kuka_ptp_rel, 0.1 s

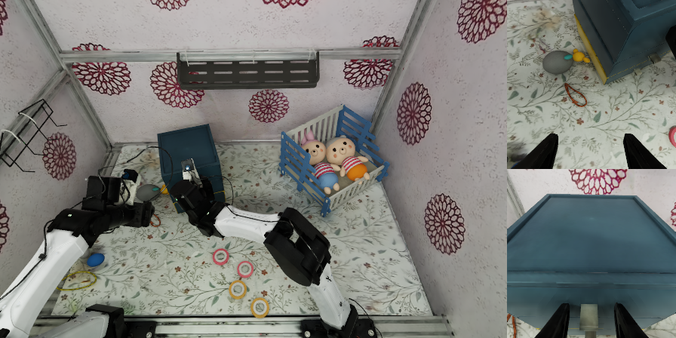R joints 56 119 87 7 38 16, 405 116 187, 91 25 -33, 27 -96 2, 43. L joints -9 62 54 -44 0 0, 295 259 192, 62 -10 -78, -16 -99 0, 63. Camera -139 -80 884, 64 0 -76, -1 -100 -1

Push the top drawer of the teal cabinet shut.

R: PTP_REL {A1 0.55, A2 -0.99, A3 -1.38, A4 0.14, A5 0.50, A6 0.29}
R: GRIP(41.9)
L: GRIP(62.6)
